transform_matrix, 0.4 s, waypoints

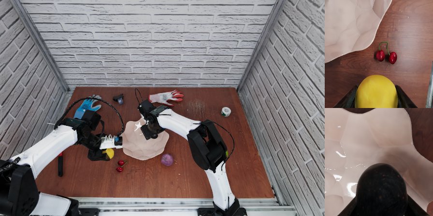R 376 -4 65, 26 14 -95, 53 -85 2, 52. L 239 189 110, 2 -34 -94, -100 -8 0, 51. Camera -118 -48 870, 63 -1 -77, -1 -100 1
right matrix: 0.809 0.526 0.262 0.376 0.506 -0.850 0.145 -0.004 0.299 0.015 -0.954 0.065; gripper: 0.052
left matrix: 0.075 -0.997 0.024 0.239 -0.938 -0.078 -0.336 0.189 0.337 0.003 -0.941 0.110; gripper: 0.051

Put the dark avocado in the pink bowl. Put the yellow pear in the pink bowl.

right matrix: 0.810 0.533 0.243 0.374 0.512 -0.846 0.151 -0.001 0.286 0.002 -0.958 0.049; gripper: 0.062
left matrix: 0.075 -0.997 0.024 0.239 -0.939 -0.078 -0.336 0.189 0.337 0.003 -0.941 0.110; gripper: 0.033
